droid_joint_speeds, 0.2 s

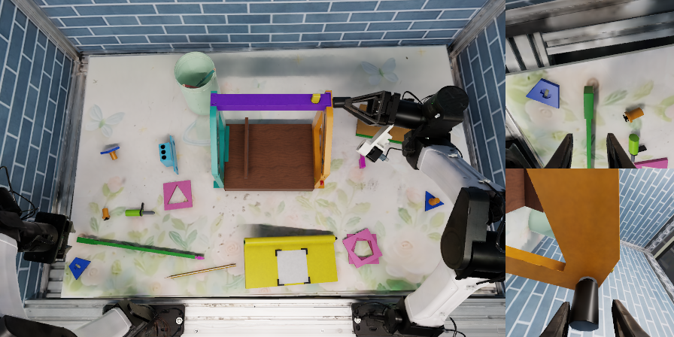R joints -5 121 73 51 -83 -108, 475 -185 215, 22 98 0, -35 8 93, 39. L joints 42 88 60 -62 0 -40, 194 477 92, 1 1 -100, 99 -15 1, 33. Camera 154 18 868, 26 2 -97, -1 -100 -2

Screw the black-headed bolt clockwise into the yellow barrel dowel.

[0.00, 0.00, 0.01, -0.01, 0.00, 0.00, 0.57, 0.00, 0.00, 0.00, 0.00, 0.00, 0.00, 0.65]
